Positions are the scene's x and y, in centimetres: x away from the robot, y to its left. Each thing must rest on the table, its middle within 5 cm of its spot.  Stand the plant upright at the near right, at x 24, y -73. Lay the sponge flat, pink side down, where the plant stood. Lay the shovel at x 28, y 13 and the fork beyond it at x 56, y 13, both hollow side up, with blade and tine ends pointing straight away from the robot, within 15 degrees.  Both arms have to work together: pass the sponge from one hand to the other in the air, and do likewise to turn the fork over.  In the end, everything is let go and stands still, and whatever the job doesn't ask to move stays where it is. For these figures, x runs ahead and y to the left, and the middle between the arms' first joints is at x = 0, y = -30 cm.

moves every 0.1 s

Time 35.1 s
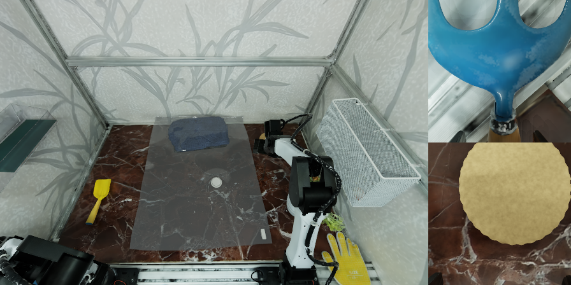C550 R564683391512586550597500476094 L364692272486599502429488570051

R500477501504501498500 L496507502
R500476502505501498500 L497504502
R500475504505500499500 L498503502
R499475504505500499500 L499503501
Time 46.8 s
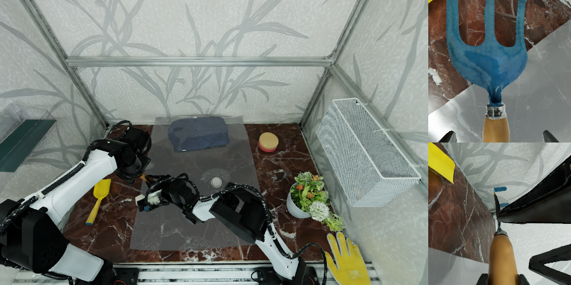C550 R432664341415504552510404525024 L423661347480593531552484584066

R501493500533500482490 L501517499
R501494500521500489490 L501511501
R501494500512500494490 L500508499
R501493500507500498490 L500507498
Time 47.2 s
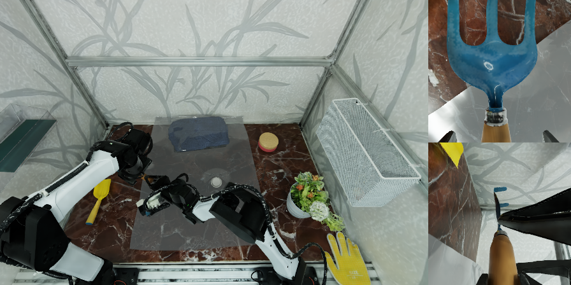C550 R432664341415504552498400504024 L424662348480593531552484584066

R501494500504500500490 L500507497
R501493500 L500507497
R501493499 L500507497
R500493499 L499505497
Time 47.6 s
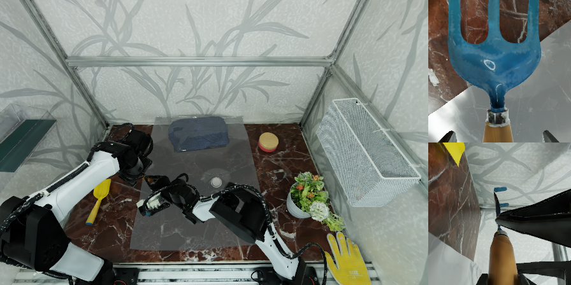C550 R432664341415504552496400502024 L424664347480593530552484584066

R501494500 L499503499
R501494500
R501494500
R501494500
